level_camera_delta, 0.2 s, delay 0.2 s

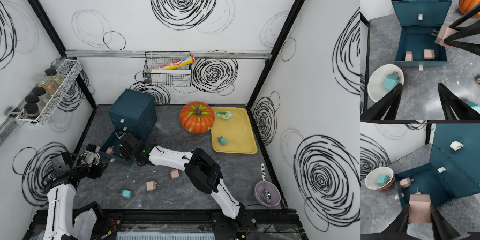R -276 746 441, -59 59 54, 68 2 73, 40. L -385 750 352, 21 69 69, 95 1 -30, 68. Camera 887, 1 77 64, 100 -1 0

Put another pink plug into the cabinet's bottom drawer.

R440499521501473501460 L505501500504502499501
